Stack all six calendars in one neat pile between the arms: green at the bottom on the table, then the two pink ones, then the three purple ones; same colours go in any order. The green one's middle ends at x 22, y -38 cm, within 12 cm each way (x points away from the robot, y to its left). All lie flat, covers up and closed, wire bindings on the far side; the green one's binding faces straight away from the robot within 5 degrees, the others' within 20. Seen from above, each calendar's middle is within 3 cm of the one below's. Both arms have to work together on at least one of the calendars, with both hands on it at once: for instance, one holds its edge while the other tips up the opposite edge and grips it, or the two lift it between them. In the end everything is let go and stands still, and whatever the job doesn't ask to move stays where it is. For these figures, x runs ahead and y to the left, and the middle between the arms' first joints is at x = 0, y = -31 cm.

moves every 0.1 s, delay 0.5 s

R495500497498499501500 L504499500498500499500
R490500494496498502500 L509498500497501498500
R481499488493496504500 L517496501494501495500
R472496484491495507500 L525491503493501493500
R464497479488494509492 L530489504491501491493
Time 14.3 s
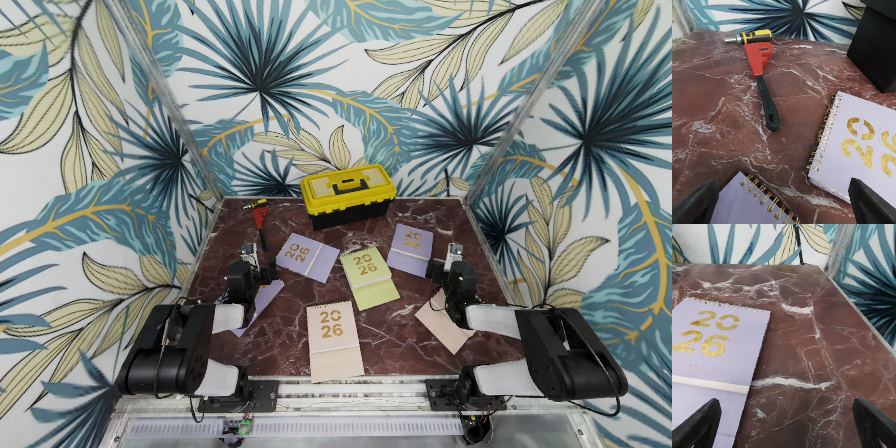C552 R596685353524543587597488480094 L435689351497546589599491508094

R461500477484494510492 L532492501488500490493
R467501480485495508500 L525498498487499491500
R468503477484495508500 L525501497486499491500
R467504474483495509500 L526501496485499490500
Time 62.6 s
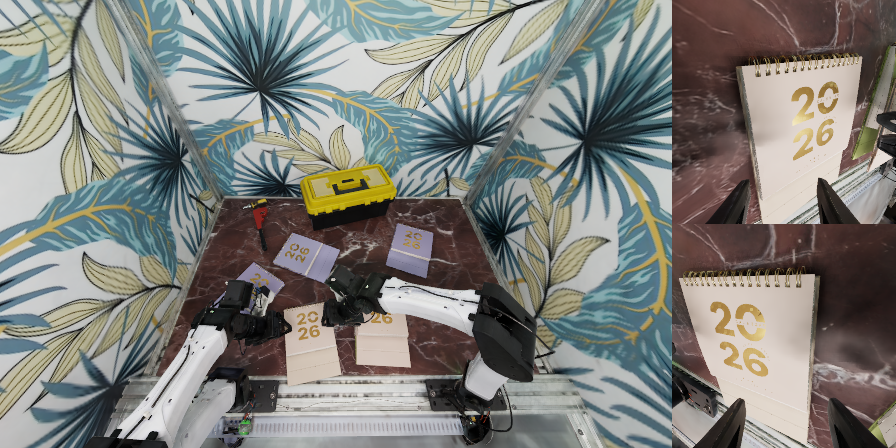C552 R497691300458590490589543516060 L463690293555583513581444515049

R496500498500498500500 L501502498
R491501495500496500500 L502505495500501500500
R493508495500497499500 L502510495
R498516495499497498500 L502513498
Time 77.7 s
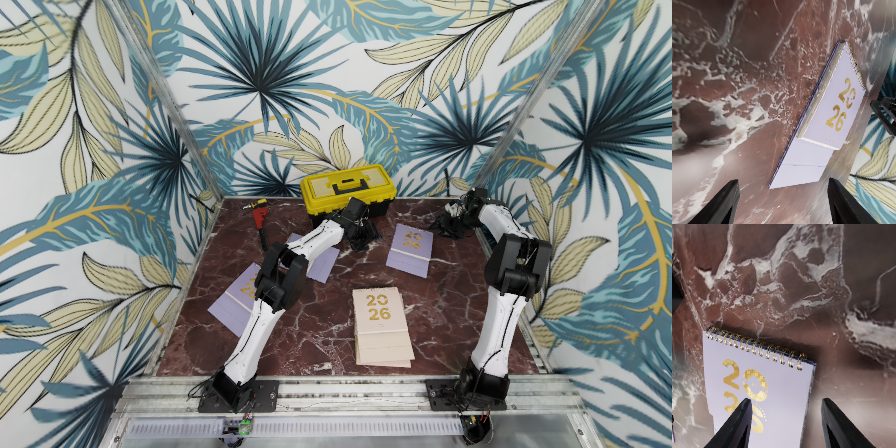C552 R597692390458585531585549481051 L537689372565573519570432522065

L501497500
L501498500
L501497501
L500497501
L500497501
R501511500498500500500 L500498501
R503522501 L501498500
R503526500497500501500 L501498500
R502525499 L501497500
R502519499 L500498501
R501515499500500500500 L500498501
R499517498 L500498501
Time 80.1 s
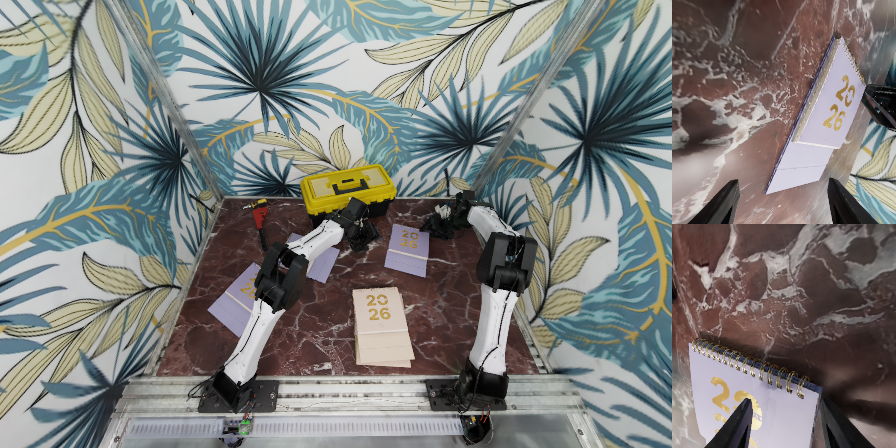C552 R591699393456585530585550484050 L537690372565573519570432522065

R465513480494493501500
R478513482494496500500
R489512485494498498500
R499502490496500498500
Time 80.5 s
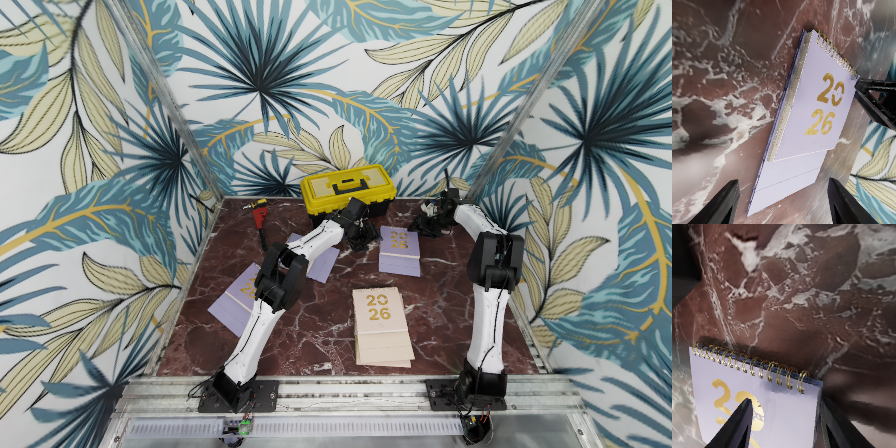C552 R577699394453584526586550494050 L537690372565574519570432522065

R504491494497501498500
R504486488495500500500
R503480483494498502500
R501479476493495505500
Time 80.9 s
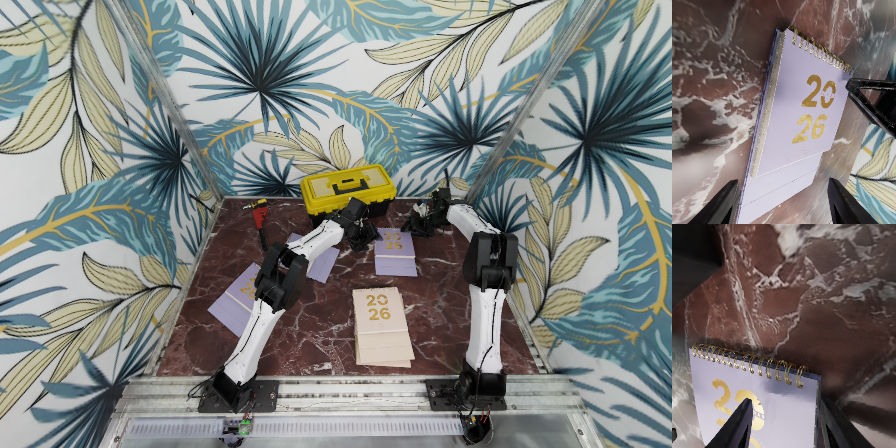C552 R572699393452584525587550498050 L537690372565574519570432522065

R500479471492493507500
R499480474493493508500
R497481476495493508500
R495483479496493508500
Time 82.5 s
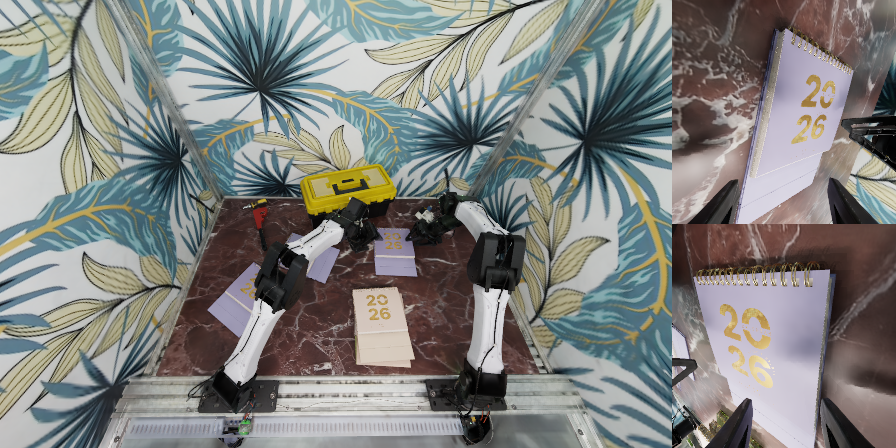C552 R573694378442581502581558496050 L537690372565574519570432522065

R497492497500499503500
R497493497
R498493499
R499495500
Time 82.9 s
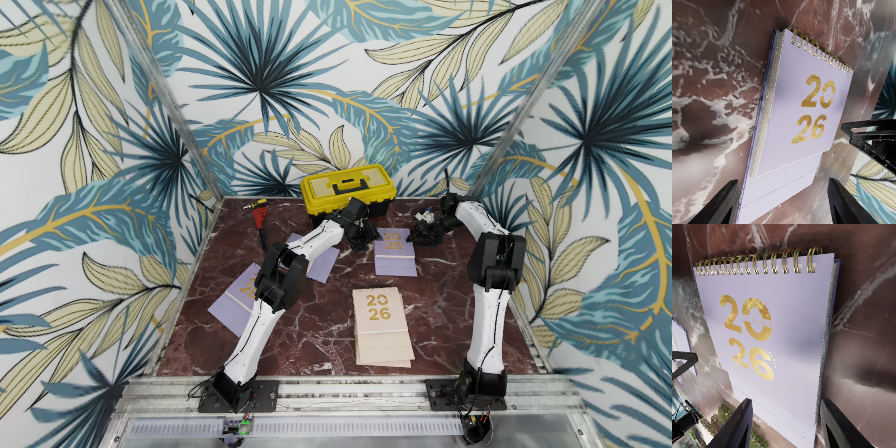C552 R573694376441581500581559496050 L537690372565574519570432522065

R500495500
R501496501
R501496501
R501496501
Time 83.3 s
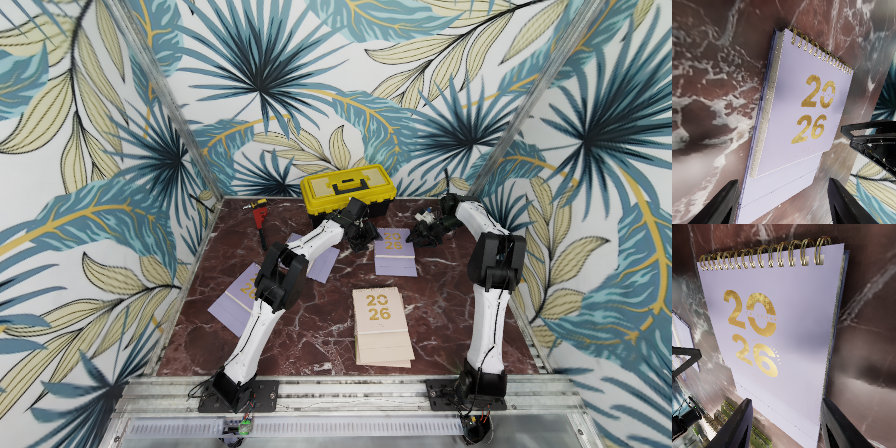C552 R572693375439580499580560496050 L537690372565574519570432522065

R500496501
R500496501
R500496501
R500497501
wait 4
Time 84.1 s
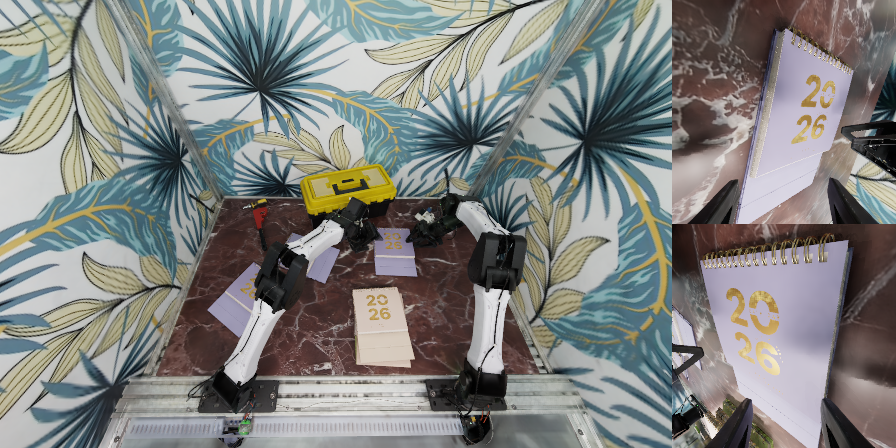C552 R572692375439579499579561496050 L537690372565574519570432522065

L501500500502501500500
R501500501 L502500501503502501500
R502500501 L503500503507505501500
R503500502 L504500505511507502500
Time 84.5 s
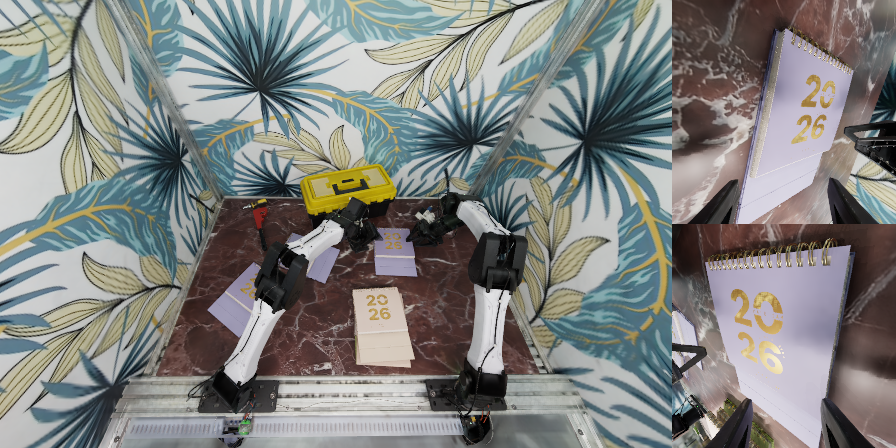C552 R572692376439579499579561497050 L537690372565574519570432522065

R505502502 L507500507516509503500
R507504503 L508501509519511503500
R507507502 L510502509521511504500
R507513501497499500500 L510504508520512504500
R505519498495499500500 L508507506517510504500
R503522498494499500500 L505509505514508504500
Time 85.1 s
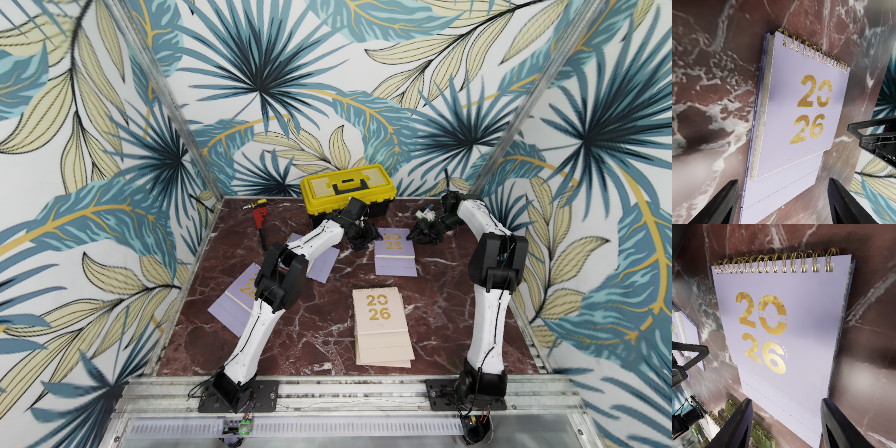C552 R572690376439579500579561497050 L537689372565573520571432517065

R502534495492499501500 L501526501508505505500
R501542493491499501500 L498541497502502505500
R501544492491499501500 L496546495498501505500
R501546491491500501500 L496548494497500505500
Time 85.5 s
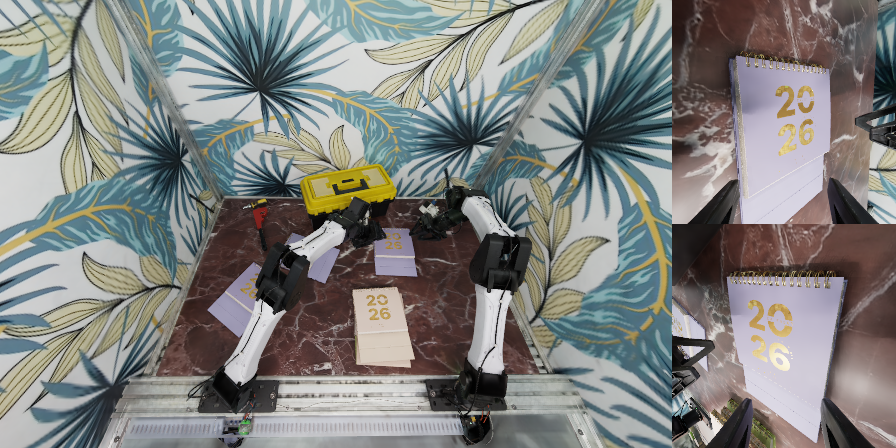C552 R574686379439579504579561500050 L540687375566570526573432497065

R501545492492500501500 L496543494498500504500
R501543493493500501500 L497536495498500503500
R499542495494500500500 L499531497
R498540495494500500500 L499534495498500504500
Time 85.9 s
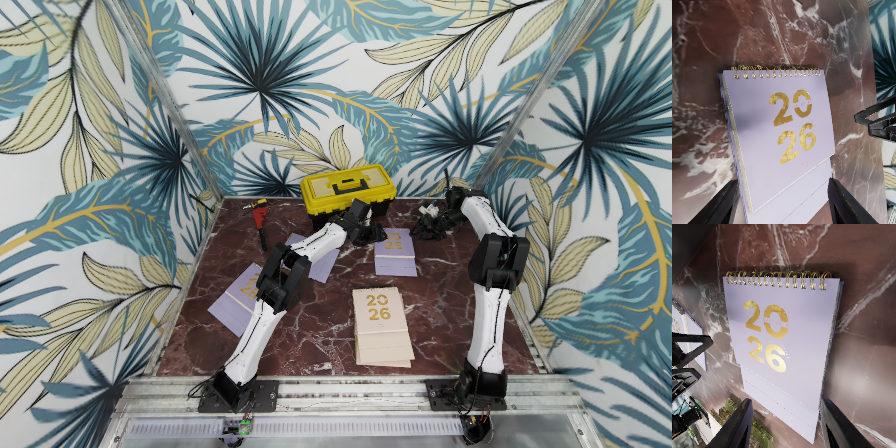C552 R574688379439579502579561500050 L541690376566569528574435485065

R497538495494500500500 L498536493497499504500
R495535495494500500500 L500537491496499505500
R493533494494500500500 L502538490495499506500
R492531493494500500500 L502538489494499506500
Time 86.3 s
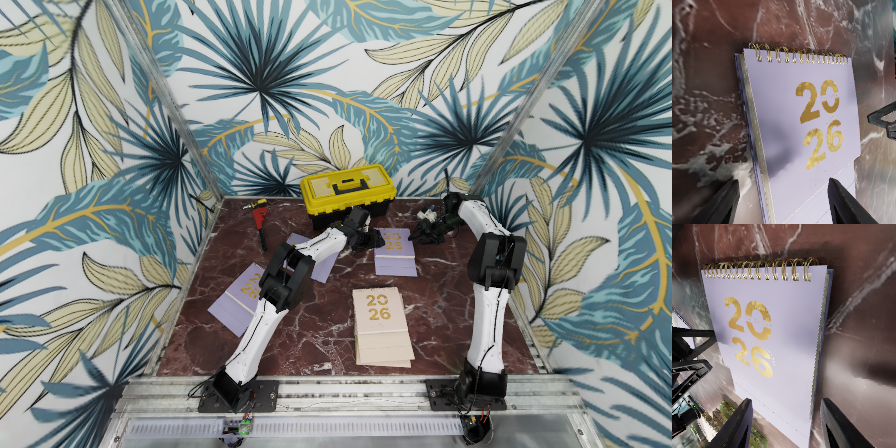C552 R574693377439579500579561498050 L540697375566570527575436485065

R490528493493500500500 L502537489493499506500
R488524494494500500500 L502537488493499506500
R490523494494500500500 L499537487492499507500
R493523494494500500500 L497537487492499507500
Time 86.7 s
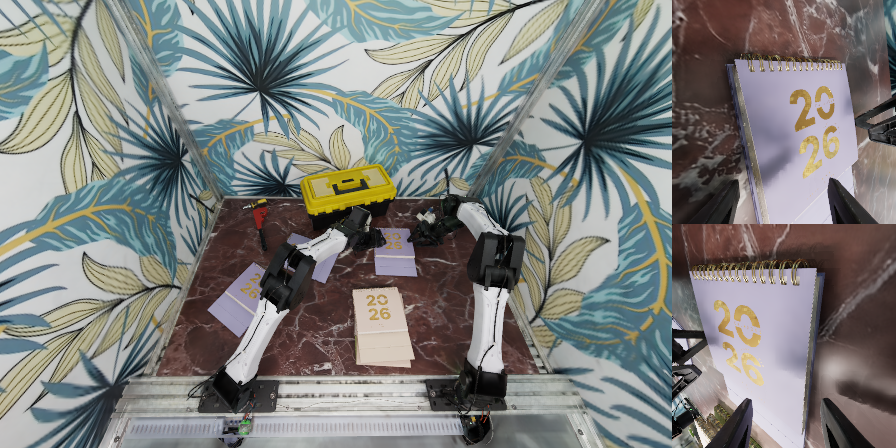C552 R574696378439579500579561498050 L542697376567568529574435483065

R495522494494501500500 L496537486492499507500
R496522494494501500500 L495537486492499507500
R496522494494501500500 L495537486492499506500
R496522493494500500500 L495537486492499506500
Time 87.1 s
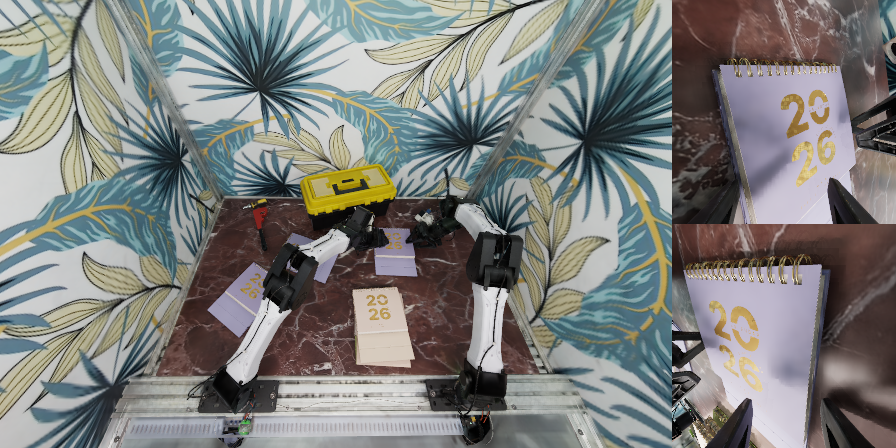C552 R573697378439579500579561498050 L544697377567567530574435481065

R496521494495500500500 L495536486492499506500
R497518495495500500500 L495536486492499506500
R497518495496499500500 L495536486492499506500
R497518494496499500500 L495536486492499506500
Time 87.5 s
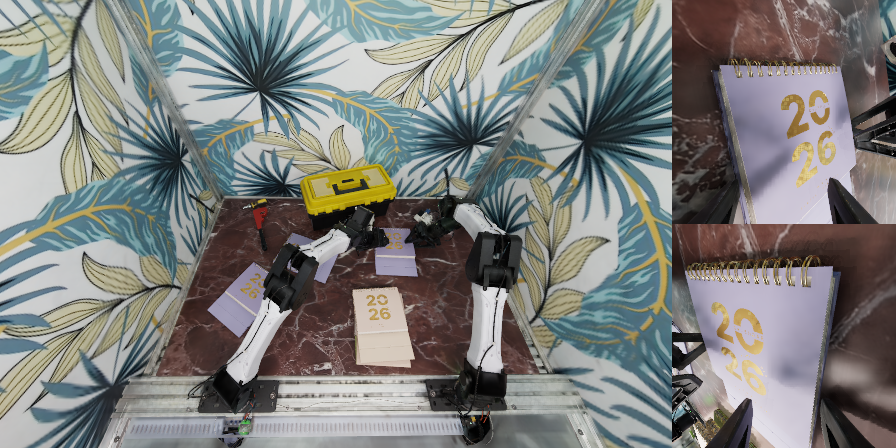C552 R572698378439579500579561497050 L544697377567568530574435481065

R498517495496499500500 L495536486492499506500
R495515494496499501500 L500531486493500505500
R491513494496499503500 L504527485494502503500
R488509494496498504500 L507521484494503502500
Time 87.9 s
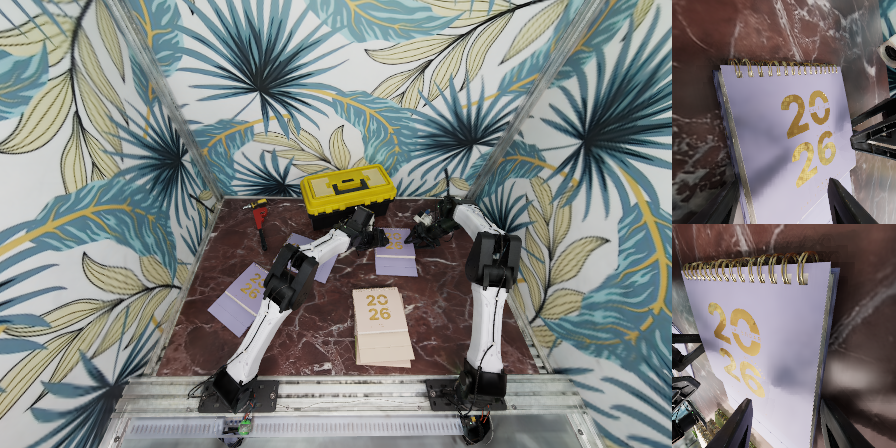C552 R572698377438579499579562496050 L544697377567568530574435481065

R486506493496498505500 L510515482494504500500
R482499491497498505500 L506508481492503501500
R478492488498497504500 L503502480490502501500
R471493482498497501500 L496499476485501503495
R464494477497496499500 L489496474482500503495
R460494475498496497500 L484496472479499504491
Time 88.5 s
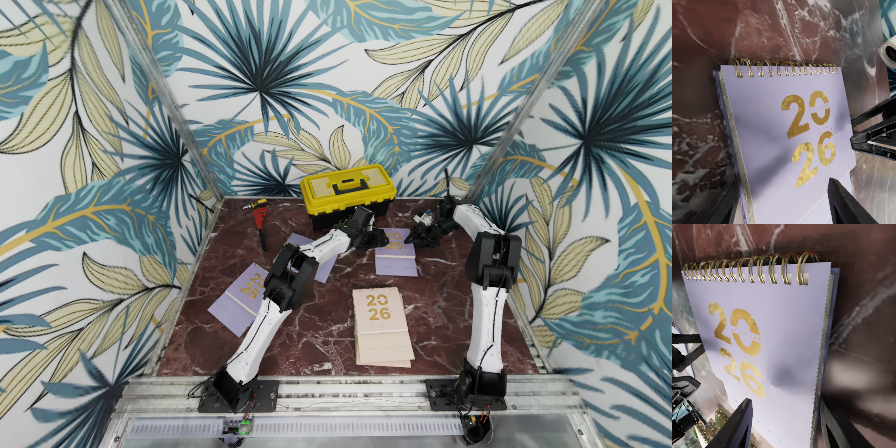C552 R572698377438579499579562496050 L544697377567568530574435482065

R460494477499496497500 L482495470478499503494
R461495479499496497500 L483496469478499503492
R500500500500500500500 L500500500500500500500
R500500500 L500500500500500500504
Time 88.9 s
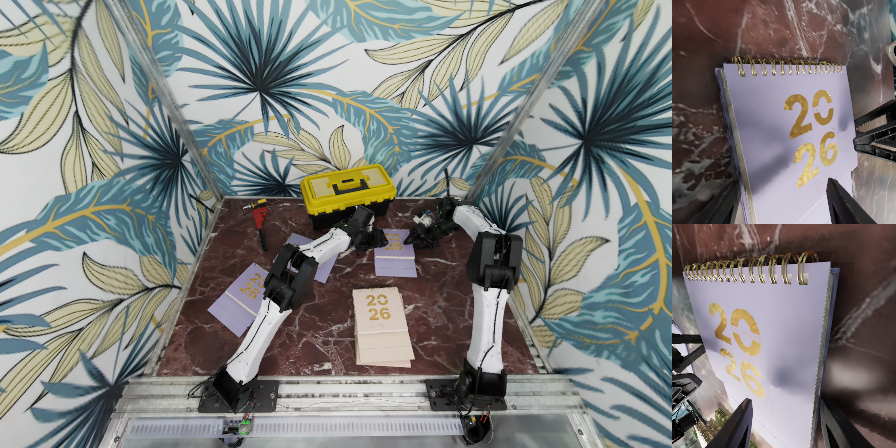C552 R571698375439579499579561496050 L543697376565571528576436486062

R502499505 L504498501502501499505
R500499503 L504499500
R502499504 L503500500
R502499504 L502500500
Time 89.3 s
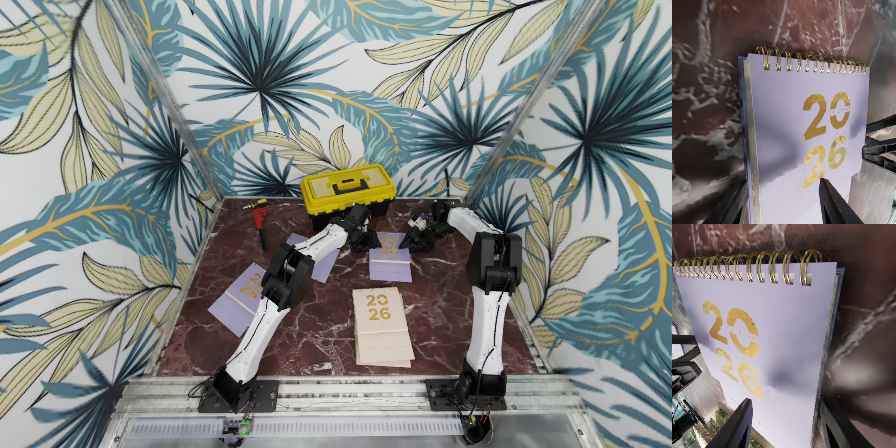C552 R566698371442581497581558496050 L537698372561577518579439497051

R505498504 L499498500501500499492
R508496504 L496497500501500499492
R510492504 L494492501501501499495
R512488503 L493486500
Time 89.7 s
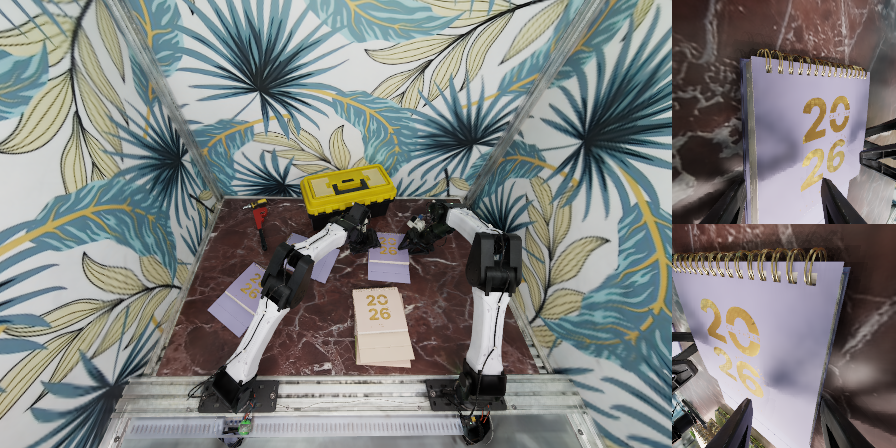C552 R565698370442581496582558495050 L537698372561577518579439498055

R511483502 L492481500
R511478502 L493475499
R508475501 L494470498
R505474501 L494465499
R504478500 L495465502502500498500
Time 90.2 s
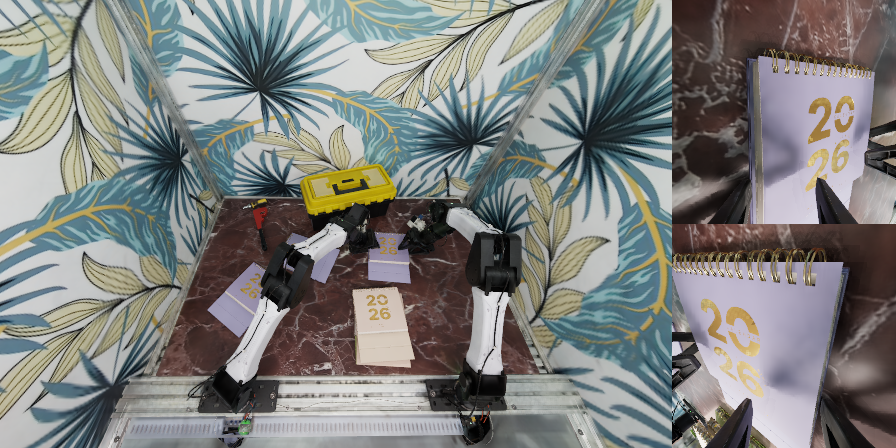C552 R565698371442581496581558495050 L537699372560578518580439498047

R504482500 L497465504503499497500
R504485500 L498466506504499496500
R504485501 L498467506504499496500
R505485502503499501500 L498467507505499495500
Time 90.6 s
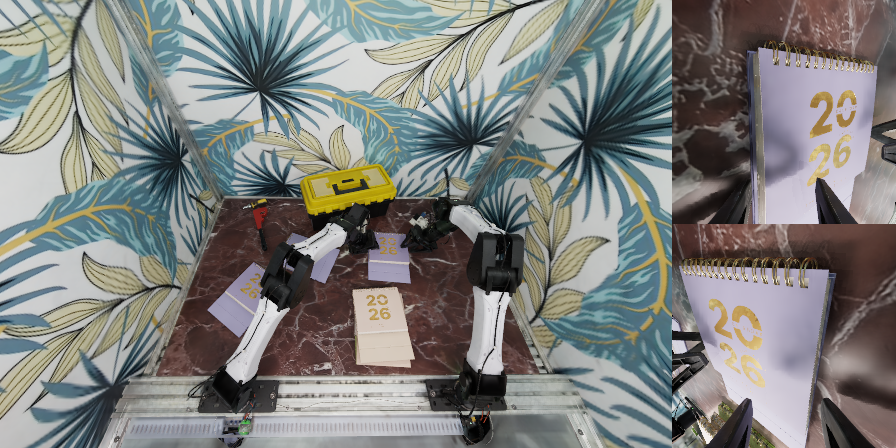C552 R567696371442581496581558495050 L536699371560579517580440497047

R504485502503499501500 L499467507505499495500
R504486502503500501500 L499470507504499496500
R502490501 L499481505503500497500
R500492500 L499496502
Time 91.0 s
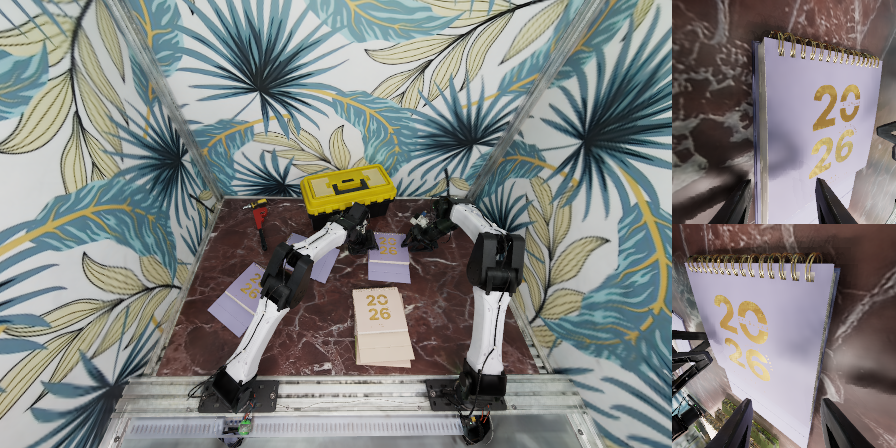C552 R567694371442581495581558494050 L535698370558580515581441498047

R499492501 L500505499
R499493501 L500506499
R500493501 L500506499
R500495501 L500506499
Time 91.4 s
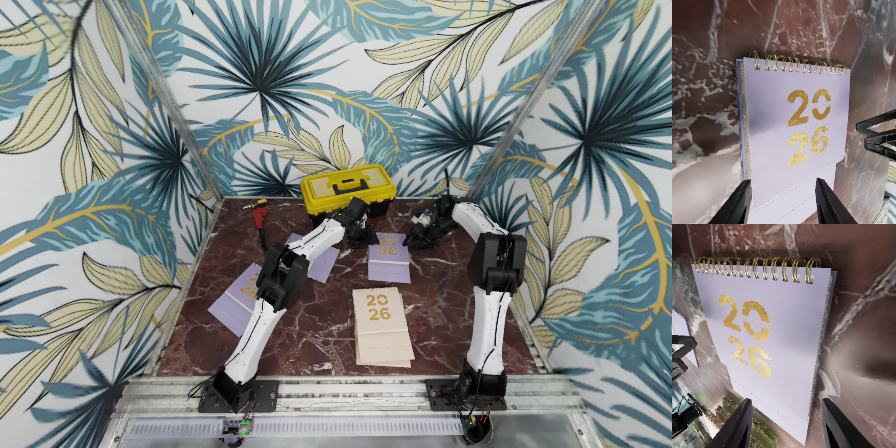C552 R568693371442581495581558495050 L535691371561578518579439497047

L500506499
L500506499
R500502500 L500506499
R500502500 L500506499
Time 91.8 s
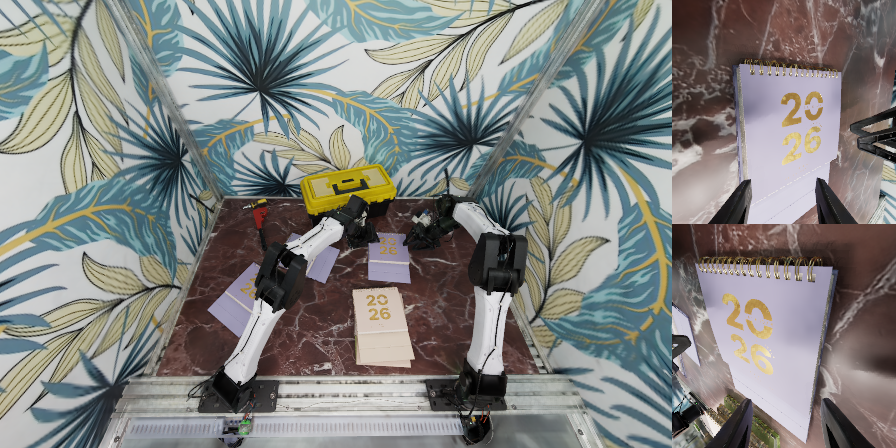C552 R568691371441581496581559495050 L535688372562576519578438496047

L500505499
R500502500 L500505499
L500504499
L500504499
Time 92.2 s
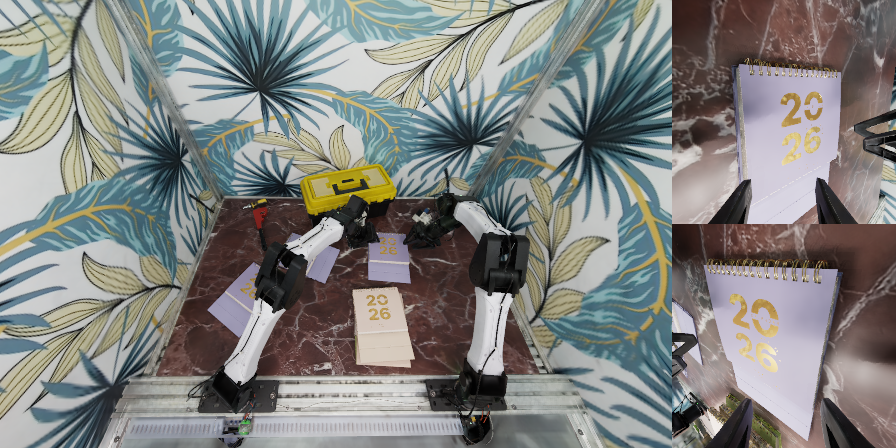C552 R568690371441581497581559496050 L535688372562576519578438496047

L500503500
L500503500
L500503500
L500503500
R502503502502502502500 L499507499499497501500
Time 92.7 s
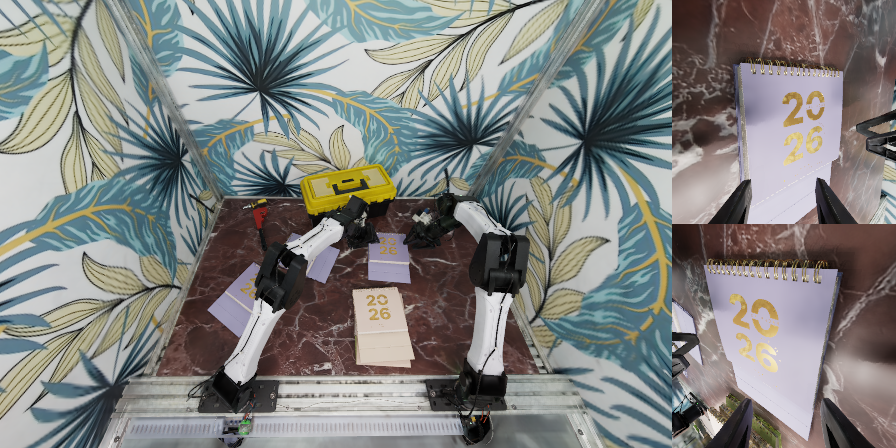C552 R568690371441581497581559496050 L535689372562576519578438496047

R504504503504505504500 L498511498500494502500
R503513501502505504500 L496525496498494503500
R502516501501504503500 L495529497497495503500
R500513504502502502500 L499518501499496502500
R499516502 L500519502500497501500
R498518500500501501500 L499524500499497502500
R498518499 L498525498498498502500
R497517500 L498528496497498503500
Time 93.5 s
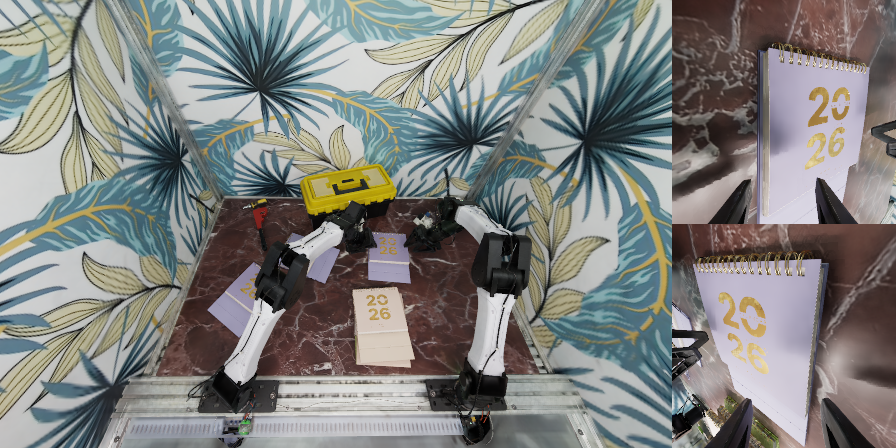C552 R569693370439579498579561493050 L533696370559579518580440500047

R496518500498500501500 L497532493495498504500
R496518499 L497535492495498505500
R494517498497501501500 L499535490494498506500
R492517498497501500500 L500536489493498507500
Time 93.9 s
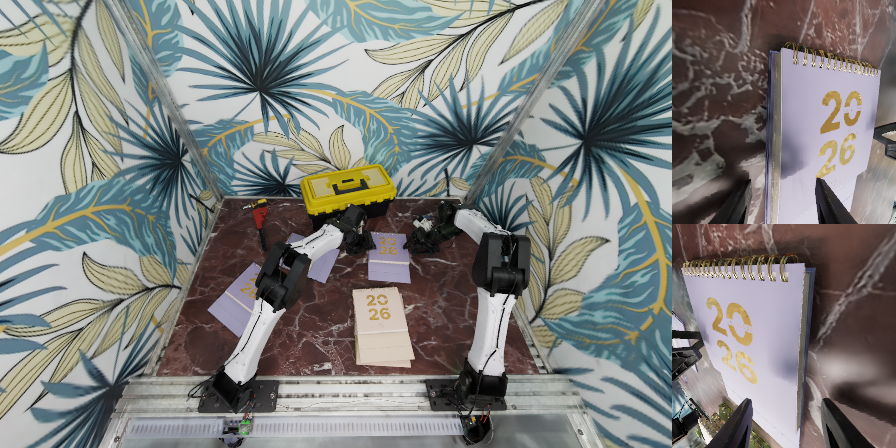C552 R569697370438579500578562494050 L534699371560578520579439500047

R490518497496501500500 L500536487492498507500
R489517496496500500500 L502535486492498507500
R488516495496499499500 L502535485492498508500
R489516495496499499500 L500535484492498508500
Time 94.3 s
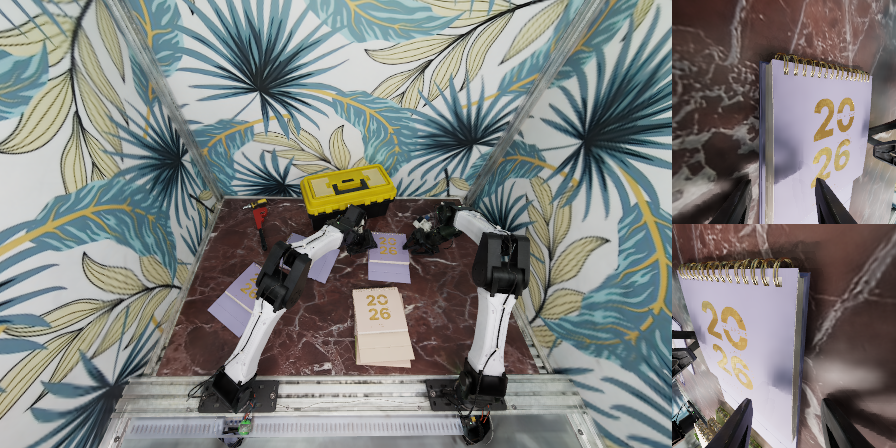C552 R569698371438579501578562494050 L535698373562576522578437498047

R492516494496499498500 L498535484491499508500
R495516494496500498500 L496535483491499508500
R497516494496500498500 L496535483491499508500
R497516494496500498500 L496535483491499508500
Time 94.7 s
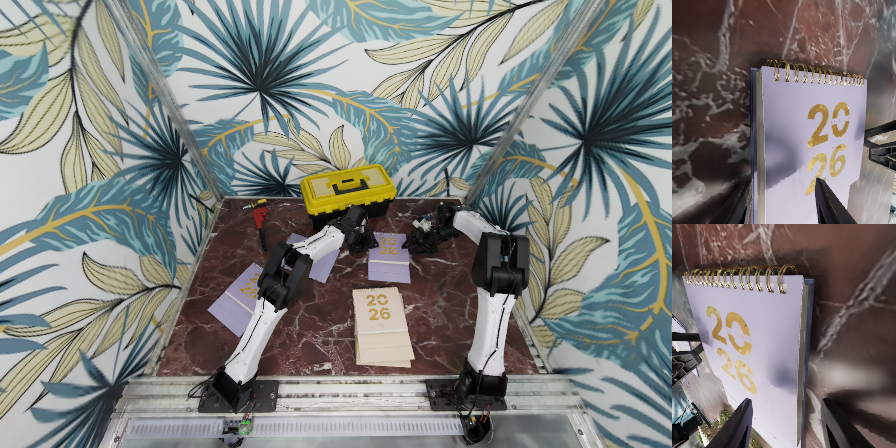C552 R568698372437578503577563493050 L536698374562575523577436498047

R497516494496499498500 L496535483491499508500
R497516494496499498500 L496535483491499508500
R497516494496499498500 L496535483491499508500
R494513494496499500500 L500531483492500506500
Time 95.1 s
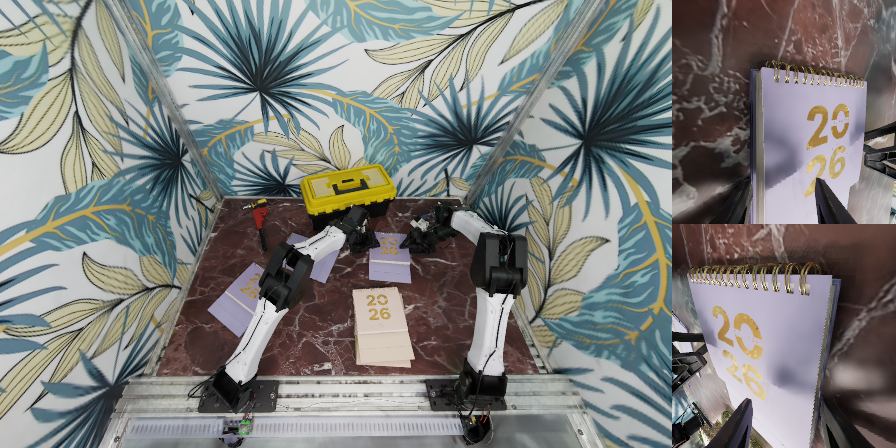C552 R567698372437577502577563494050 L537698374562575523577437498047

R491511495497499502500 L505526482493501504500
R489507494497498503500 L508520482493502503500
R486504494497498504500 L511515481493503501500
R481500491497496502500 L507508479491503502500
R477497489497495500500 L504502477489503502500
R470495486498493497500 L497503472484503504500
R465493483499492493500 L492503470481503504500
R465495483499492493500 L491506471481503503500
R468496485500493495500 L494509473482504502500
R485501493500497496500 L494512477486502502500
R498506498500499495500 L492515481490501503500
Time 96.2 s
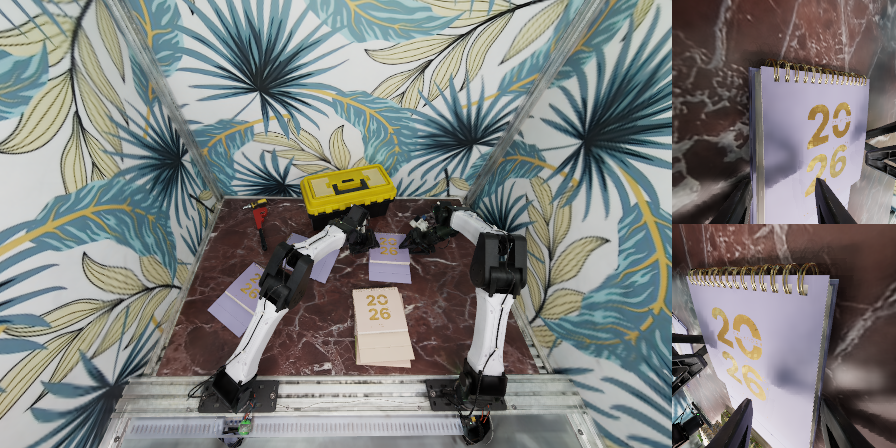C552 R566698372437578502577563494050 L537698373561576522578437499047

R500506500500499497500 L494514483492501503500
R505507498499499496500 L488519482491501504500
R510509497498499496500 L483522481491500506500
R511510497498499496500 L482523481491500506500
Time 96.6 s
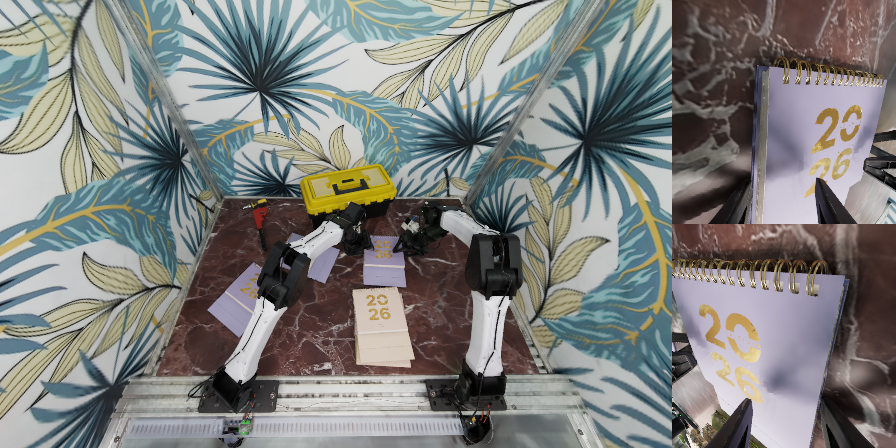C552 R560699367446584497584554499050 L531699369557581512581442507047

R510512498498499496500 L483527480490500508500
R507515497498499496500 L484530479489500509500
R507515496498499496500 L485531478489500509500
R506515496498500496500 L486532478489500509500
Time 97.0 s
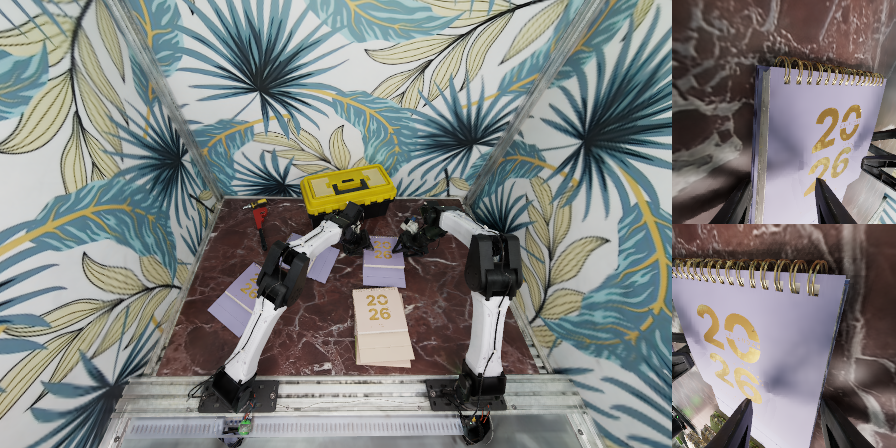C552 R559699367447584497585553499050 L531699369559580510580440508047

R504516496497500496500 L488532478489499509500
R502516495497500496500 L489532479489499510500
R501516496497500496500 L491532480489499510500
R500515496497500496500 L493531480489499510500
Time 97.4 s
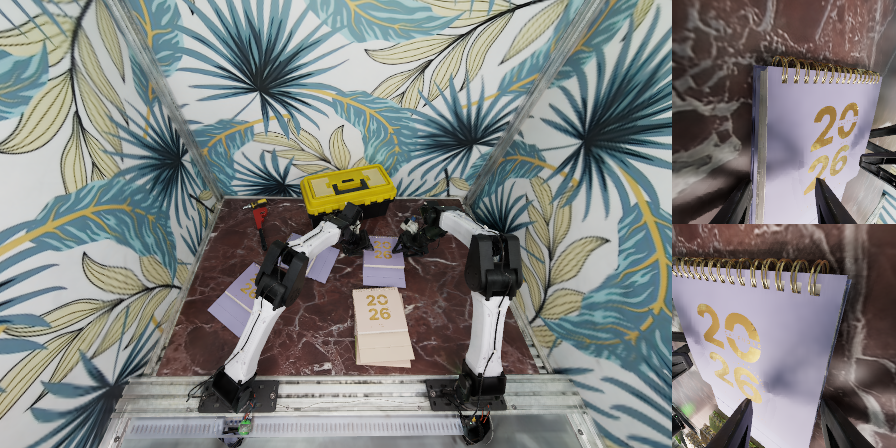C552 R559699367447584497585553500050 L531699369560579511579439506047

R498514496497500496500 L495530480489499510500
R498514496497500496500 L495530480489499510500
R498514496497500496500 L495530480490499509500
R498514496497499496500 L494530480490499509500
R498514496498499496500 L494530480490499509500
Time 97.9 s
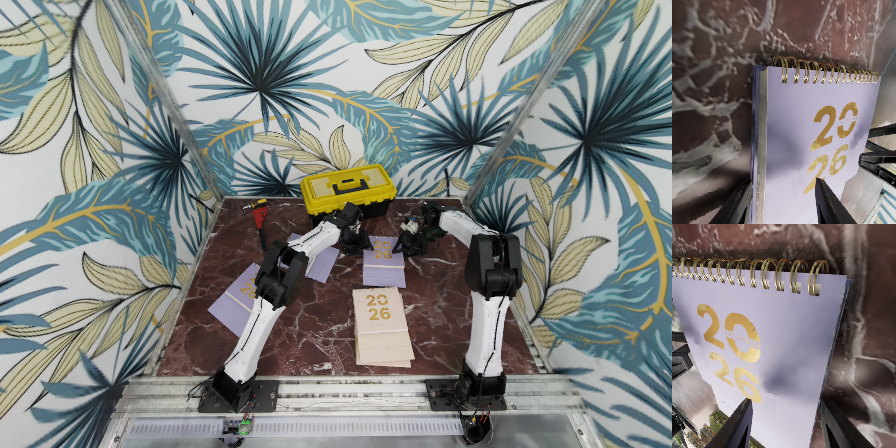C552 R559699367447584497585553500050 L531699369561579510579439506047

R498514495498499496500 L494530480490499509500
R498514495498499496500 L494530480490499509500
R498514495498498496500 L494531480490499509500
R498514495498498496500 L494530480490499509500
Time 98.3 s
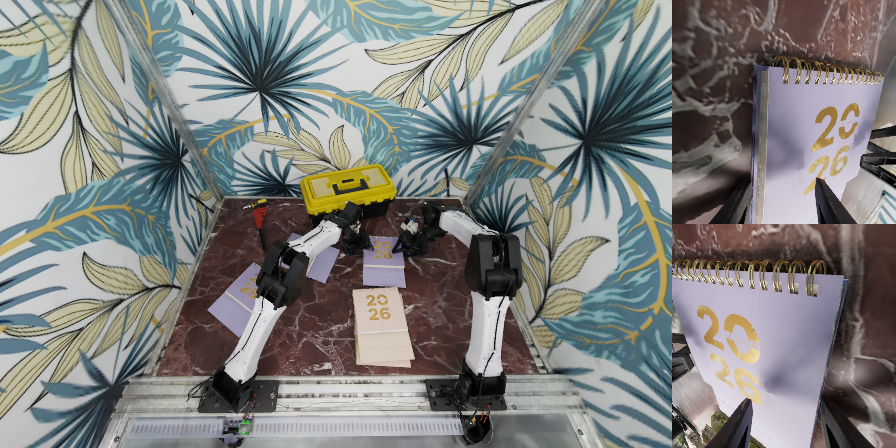C552 R559699367447584497585553498050 L531699369560580510580440507047

R498514495498498496500 L494530480490499509500
R494513496498498499500 L500527481491500506500
R489511496498497501500 L506523481493502503500
R485508496499497503500 L511518481494503500500
R480505496499496506500 L516514481494504498500
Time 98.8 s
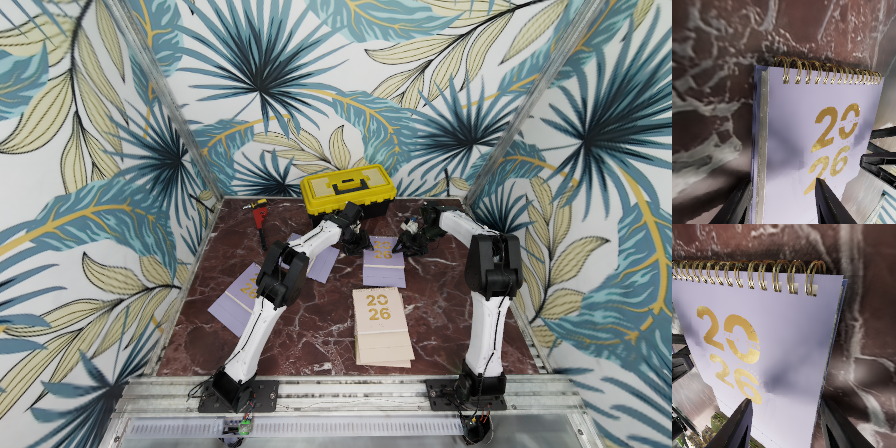C552 R559699367447585497585553498050 L531699369559580510580440507047

R478502496499496507500 L519510481495505497500
R476499496499496508500 L522505481496505495500
R476494498500496508500 L522499483496505495500
R476488500501496508500 L523493484497505494500
R476473501503496508500 L524479485498505494500
R476458503504496508500 L525464486499505493500
R477440503505496508500 L525449486498505494500
R478426503505496508500 L525434490500505493500
R478421497505496508500 L524427488500505492500
R478422491503496508500 L523431483499505492500
R475440475500496509500 L519443468498506493500
R474455463498496509500 L516451456498506493500
R474470464497496509500 L516461456497506493500
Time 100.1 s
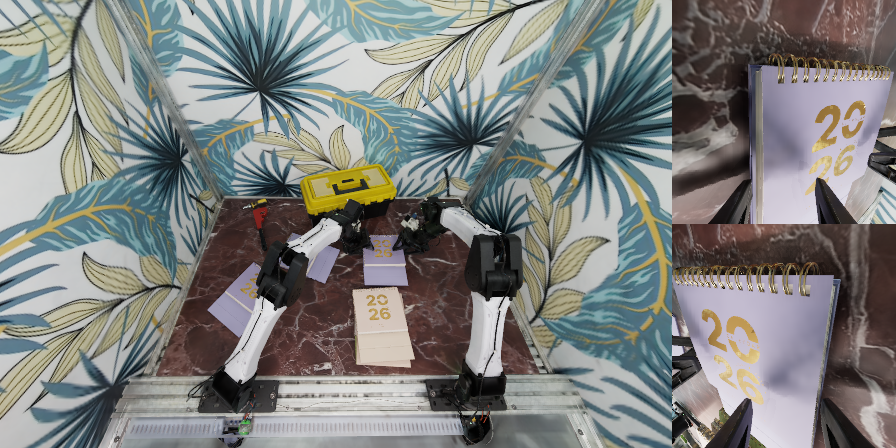C552 R559693368447585497585553498050 L531694368558581508581441508047

R475477461498496508500 L514455456501505491500
R477482461500497508500 L513449461505504488500
R478486469500497508500 L513452469506504488500
R479484470503498507500 L515452470508503487500
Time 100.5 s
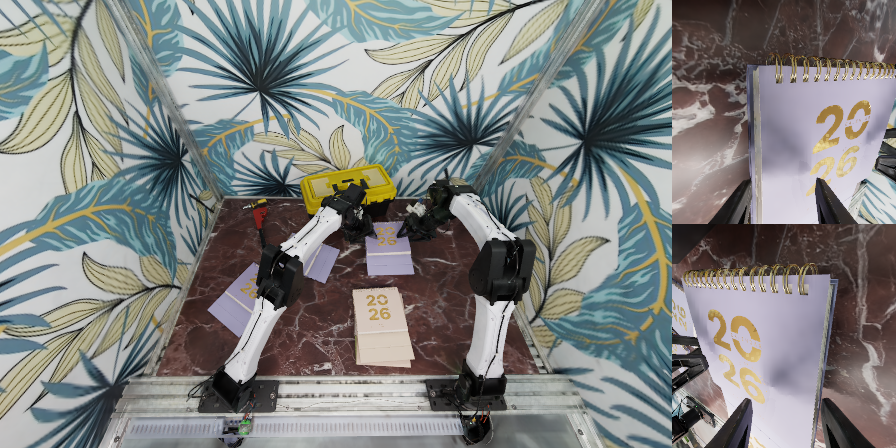C552 R559675368447585501585553501050 L531680367558581508581441507047

R480485470504498507500 L516455470509503487500
R480490467502498507500 L515460467508503488500
R479487466503498507500 L514458465508503488500
R479488466505498507500 L514458467510503487500
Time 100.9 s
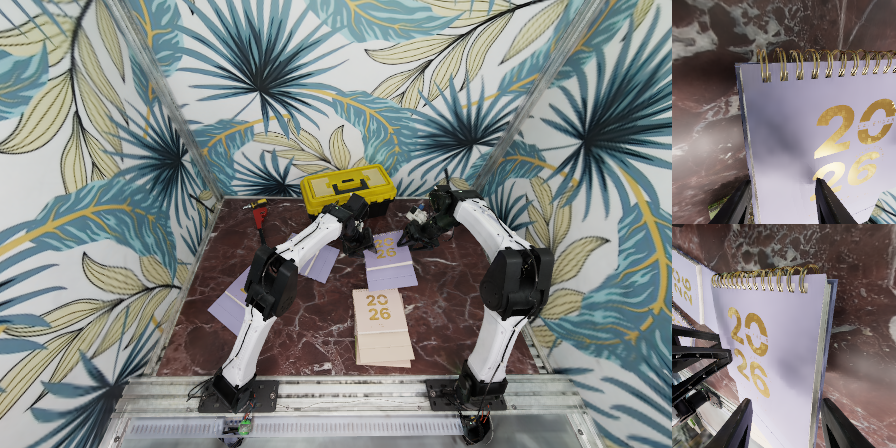C552 R557671357446584497584554501050 L530680354555583501583445509047

R479490468504498507500 L513460469509502487500
R479490466504498507500 L514461467509502487500
R481492467504499507500 L513464467509502487500
R481494469504498507500 L514466469509502487500
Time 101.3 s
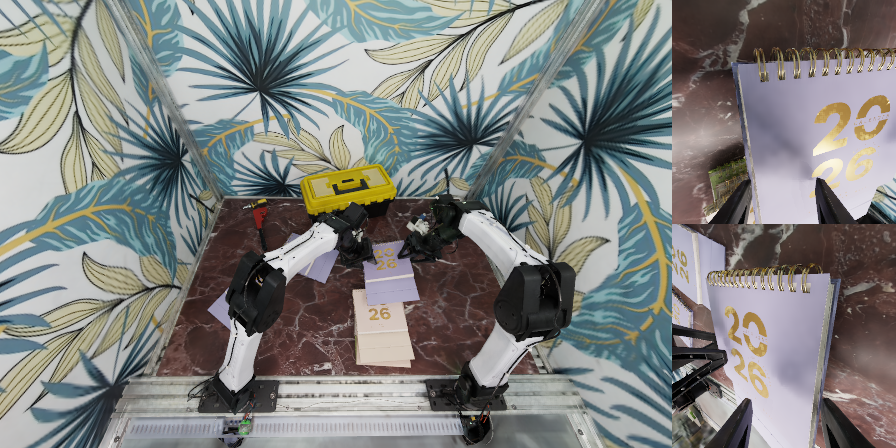C552 R555670343446584495584554501050 L528677341556583499583444507047

R481497468504498507500 L514469467509502487500
R481499469504498507500 L514471468509502487500
R481501472504499506500 L515473471508502487500
R482507474504499506500 L516479473508502486500
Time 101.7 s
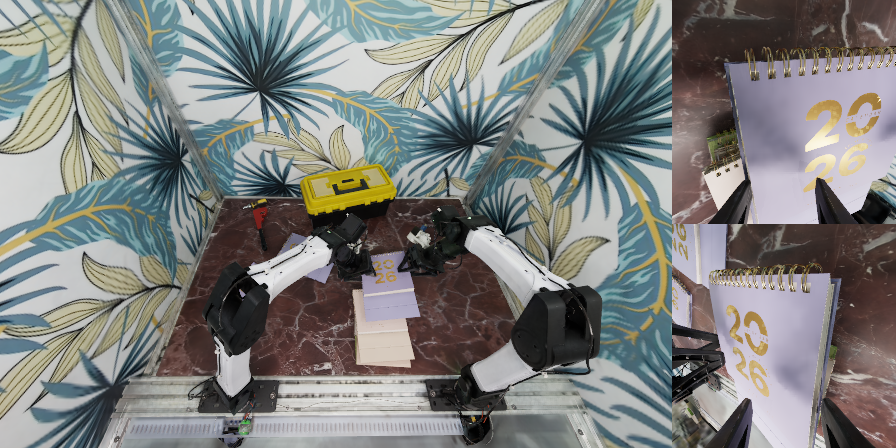C552 R553669331446584496584554502050 L526675329557582500582443505047

R482514477504499506500 L517486476508501485500
R483512485504499506500 L519484484508501485500
R485511495504499506500 L522484494508500486500
R486510505506500506500 L524484504509500485500
